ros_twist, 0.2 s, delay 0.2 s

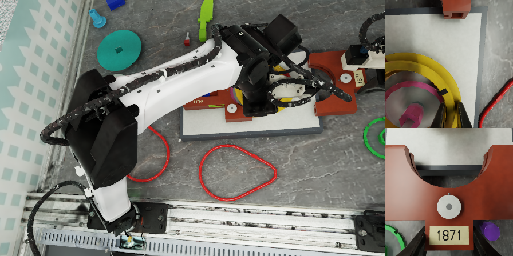R 332 -236 57, -2 52 -86, 100 6 1, 50. L 262 -25 77, 0 -23 -97, -100 -3 1, 11. Camera -1 3 712, 31 21 -93, 7 -98 -20

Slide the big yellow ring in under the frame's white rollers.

right_twist: {linear: {x: 0.000, y: 0.000, z: 0.000}, angular: {x: 0.00, y: 0.00, z: 0.00}}
right_gripper: {position: 0.010}
left_twist: {linear: {x: -0.002, y: 0.017, z: -0.005}, angular: {x: -0.07, y: 0.00, z: 0.00}}
left_gripper: {position: 0.000}
